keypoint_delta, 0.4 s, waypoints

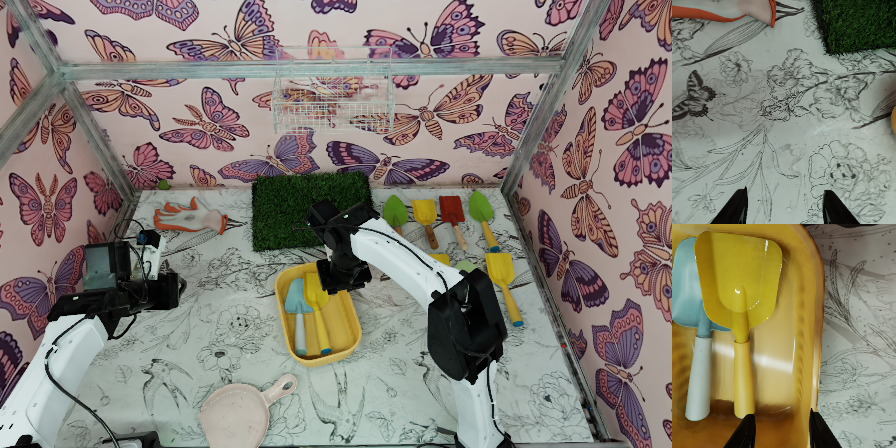R 8 767 436, -8 99 7, 97 6 26, 32. L -342 724 421, 16 76 63, 99 -13 -9, 46. Camera 888, 0 78 63, 100 0 0

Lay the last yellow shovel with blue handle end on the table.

R472505497480493506488500507 L500500500495500501504499500
